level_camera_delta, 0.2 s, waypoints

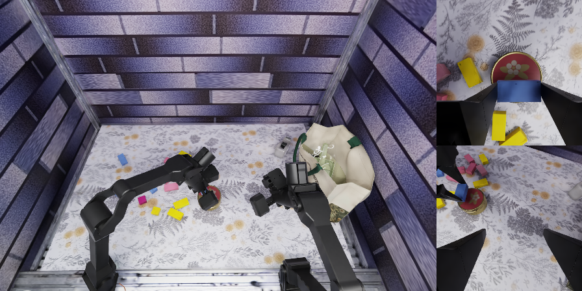R 167 715 379, -33 77 54, 86 2 50, 82. L -47 807 430, 29 95 14, 47 -1 -88, 55. Camera 888, 0 77 64, 100 0 0

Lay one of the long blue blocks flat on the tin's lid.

R500500500500500500500 L500500500500500500495
